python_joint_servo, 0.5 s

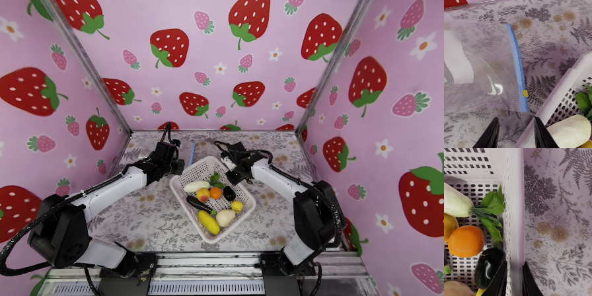R joints 29 97 69 -40 -5 -9, 335 -107 108, 30 24 -92, 61 -79 -1, 18. L joints -24 89 61 -21 -9 -9, 388 148 145, 63 -15 -76, -23 -97 0, 37. Camera -51 -55 796, 64 0 -77, -1 -100 0
right.servo_j([0.506, 1.695, 1.210, -0.706, -0.092, -0.149])
right.gripper.move(0.018)
left.servo_j([-0.425, 1.561, 1.063, -0.364, -0.151, -0.158])
left.gripper.move(0.037)

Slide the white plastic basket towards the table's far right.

right.servo_j([0.318, 1.546, 1.062, -0.723, -0.069, -0.114])
right.gripper.move(0.003)
left.gripper.move(0.036)
